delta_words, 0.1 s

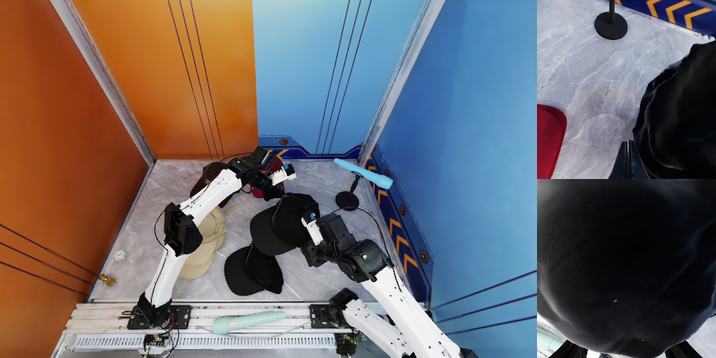R 139 687 303, -28 83 49, 87 0 49, 62. L 55 695 511, 68 73 5, 24 -16 -96, 3. Camera 891, 0 76 65, 100 0 0

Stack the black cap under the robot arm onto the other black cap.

R left 16 up 25 away 5 tipaway 5 cw 10 tipleft 4 close 1 L left 14 up 25 near 44 tipnear 4 cw 7 tipright 1 open 1
